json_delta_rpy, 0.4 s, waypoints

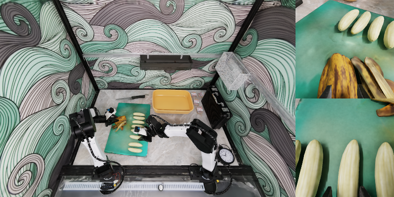R 223 118 39, -1 73 -68, 100 -1 -2, 33. L 369 308 50, 32 -80 -51, -92 -39 4, 30. Camera -134 62 892, 65 0 -76, 0 -100 0

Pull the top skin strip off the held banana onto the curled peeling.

{"right": {"position": {"x": 4.2, "y": -13.3, "z": 81.5}, "rotation": {"roll": -0.3, "pitch": -0.6, "yaw": -1.6}, "grip": 0.36}, "left": {"position": {"x": -10.0, "y": 9.9, "z": 48.7}, "rotation": {"roll": 3.9, "pitch": 0.6, "yaw": 6.3}, "grip": 0.42}}
